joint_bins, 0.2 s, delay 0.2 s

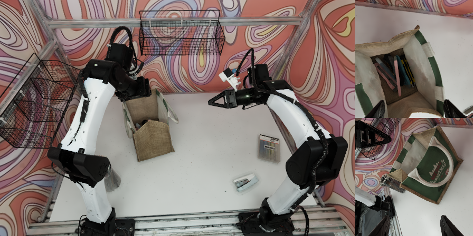R joints 6 98 95 -53 -63 -6, 374 -117 310, 16 91 -37, 63 -39 -68, 60. L joints -16 109 133 -80 6 -19, 416 162 327, 49 -25 -83, -5 -96 26, 69. Camera -110 46 827, 62 -3 -78, -5 -100 0

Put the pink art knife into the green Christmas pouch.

128 128 128 128 128 128 167 128 127 126 129 129 129 195
